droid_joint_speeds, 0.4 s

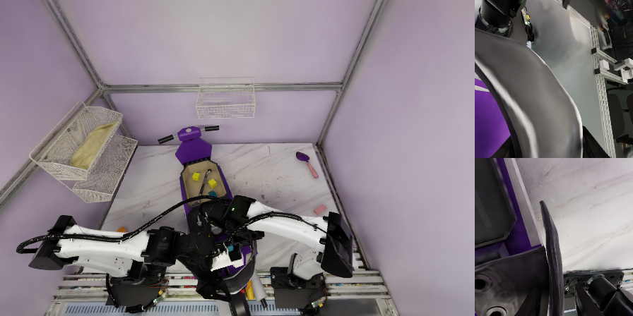R joints 68 83 70 -86 16 60, 113 -130 153, 20 -23 -95, 14 -96 26, 33. L joints -87 72 52 -22 27 -25, -62 -54 192, -42 -69 -59, -81 -1 59, 49. Camera -142 -89 869, 65 2 -76, 2 -100 -1

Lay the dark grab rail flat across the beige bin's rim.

[0.00, -0.01, -0.07, 0.06, 0.00, -0.03, 0.63, -0.01, -0.02, -0.01, 0.01, -0.02, -0.02, 0.65]
